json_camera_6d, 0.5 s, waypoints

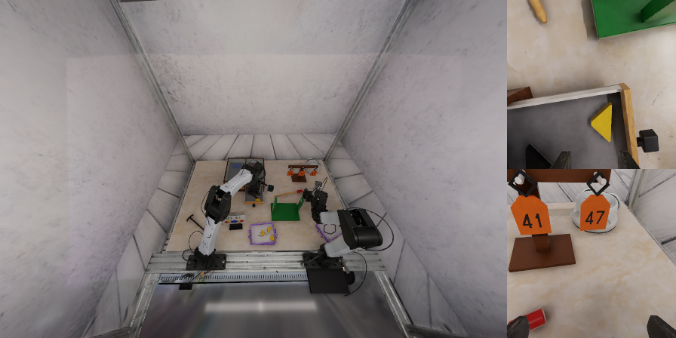R 397 143 939, 25 -44 86, 97 13 -22, 88. L 26 164 920, 23 66 72, -19 75 -63, 34. Camera 902, 0 -65 -76
{"right": {"position": [0.397, 0.143, 0.939], "rotation": [0.020, -0.890, -0.456, 0.967, 0.133, -0.217], "gripper": 0.088}, "left": {"position": [0.026, 0.164, 0.920], "rotation": [0.954, -0.013, -0.298, -0.187, 0.753, -0.631], "gripper": 0.034}}

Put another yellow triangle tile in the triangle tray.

{"right": {"position": [0.397, 0.143, 0.939], "rotation": [0.020, -0.890, -0.456, 0.967, 0.133, -0.217], "gripper": 0.088}, "left": {"position": [0.028, 0.197, 0.952], "rotation": [0.960, 0.011, -0.279, -0.195, 0.741, -0.642], "gripper": 0.034}}
